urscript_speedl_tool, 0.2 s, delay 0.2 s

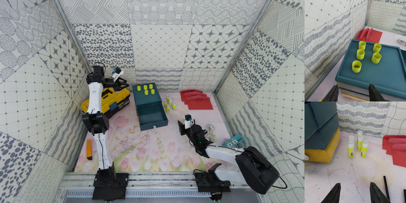R 212 759 441, -28 31 91, 95 -2 30, 40. L -180 590 644, 83 38 40, 45 -3 -89, 41. Camera 901, 0 77 63, 100 0 0

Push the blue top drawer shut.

speedl(in_tool([-0.003, -0.105, -0.098, -0.03, -0.03, -0.01]), a=5) # right
rq_move(139) # right
speedl(in_tool([0.000, 0.000, 0.000, 0.00, 0.00, 0.00]), a=5) # left
rq_move(133) # left
